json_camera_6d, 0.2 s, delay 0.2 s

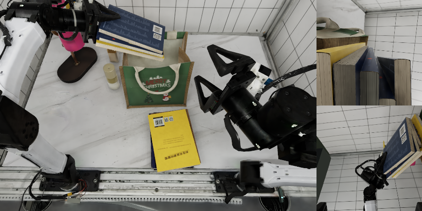R 103 -84 435, -51 -76 39, -11 51 85, 92. L -134 -244 611, 85 -12 51, 38 -52 -76, 54. Camera 752, 0 -49 -87
{"right": {"position": [0.103, -0.084, 0.435], "rotation": [0.851, -0.393, 0.348, -0.112, 0.511, 0.852], "gripper": 0.092}, "left": {"position": [-0.134, -0.244, 0.611], "rotation": [-0.355, -0.845, 0.399, 0.383, -0.521, -0.763], "gripper": 0.054}}

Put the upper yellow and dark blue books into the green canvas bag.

{"right": {"position": [0.089, -0.064, 0.469], "rotation": [0.848, -0.461, 0.260, 0.044, 0.550, 0.834], "gripper": 0.092}, "left": {"position": [-0.133, -0.256, 0.582], "rotation": [-0.304, -0.886, 0.349, 0.342, -0.444, -0.828], "gripper": 0.032}}
